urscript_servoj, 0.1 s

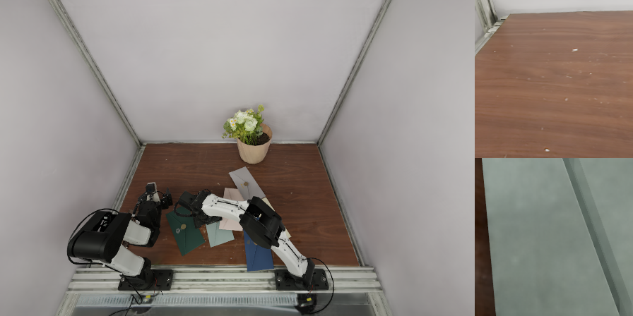R joints 61 129 100 -54 10 42, 240 77 21, 17 -2 -98, 30 -95 7, 75. L joints -5 92 9 70 -18 2, 350 327 95, 95 22 -23, 21 -97 -9, 91. Camera -107 -60 903, 63 0 -77, 0 -100 -1
servoj([1.0626, 2.2477, 1.7466, -0.9383, 0.1788, 0.7394]) # right
rq_move(47) # right
servoj([-0.0913, 1.6043, 0.1526, 1.2235, -0.3123, 0.0280]) # left
rq_move(0) # left

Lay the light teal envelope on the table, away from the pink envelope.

servoj([1.0520, 2.2648, 1.7417, -0.9164, 0.1717, 0.7187]) # right
rq_move(48) # right
